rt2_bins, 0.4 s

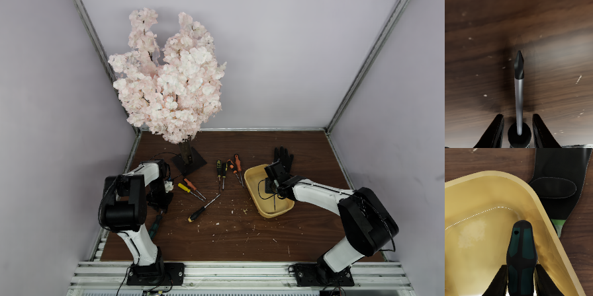R 351 -174 56, 55 -7 -83, -7 -100 4, 27. L 244 334 22, -26 5 -96, -23 -97 1, 32. Camera -116 65 881, 64 0 -77, 0 -100 0

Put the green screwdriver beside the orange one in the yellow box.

0 128 128 112 127 128 128 217 128 128 128 128 128 128 169
